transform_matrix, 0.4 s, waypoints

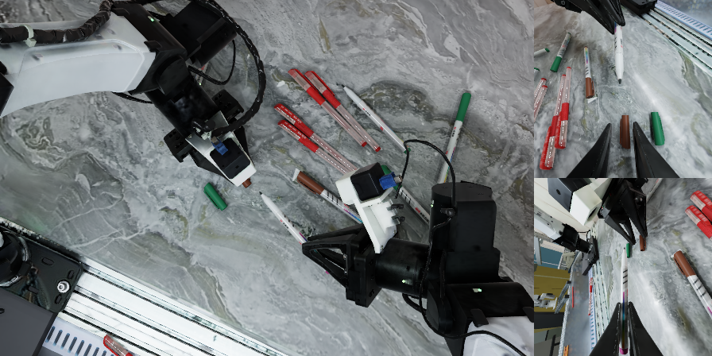R 179 -59 76, -16 85 -50, 63 -30 -71, 9. L 236 73 32, -31 -71 -64, -89 44 -6, 26. Camera 145 -10 746, 13 6 -99, 41 -91 0
right matrix: 0.756 0.634 -0.162 0.179 0.434 -0.302 0.849 -0.059 0.489 -0.713 -0.503 0.076; gripper: 0.009
left matrix: -0.326 -0.895 -0.305 0.236 -0.550 0.442 -0.708 0.073 0.769 -0.063 -0.637 0.032; gripper: 0.026

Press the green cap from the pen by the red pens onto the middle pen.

right matrix: 0.757 0.633 -0.163 0.179 0.435 -0.302 0.848 -0.059 0.488 -0.712 -0.505 0.076; gripper: 0.000
left matrix: -0.300 -0.891 -0.342 0.200 -0.559 0.455 -0.693 0.092 0.773 -0.016 -0.634 0.044; gripper: 0.041
